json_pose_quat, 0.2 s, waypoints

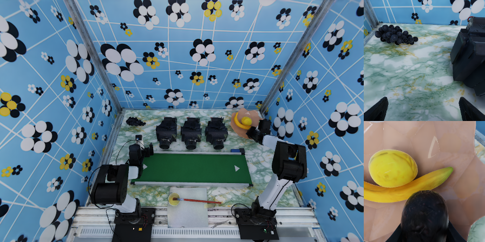R 487 -409 58, 68 -12 -73, -47 -83 -31, 43. L 380 313 74, 90 2 -44, 4 -100 2, 93. Camera -105 70 923, 62 0 -78, 1 -100 0
{"right": {"position": [0.487, -0.409, 0.058], "rotation": [0.053, -0.883, 0.289, -0.366], "gripper": 0.043}, "left": {"position": [0.380, 0.313, 0.074], "rotation": [0.001, -0.848, -0.021, -0.530], "gripper": 0.093}}

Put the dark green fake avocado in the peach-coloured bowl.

{"right": {"position": [0.500, -0.408, 0.072], "rotation": [0.063, -0.874, 0.283, -0.389], "gripper": 0.071}}
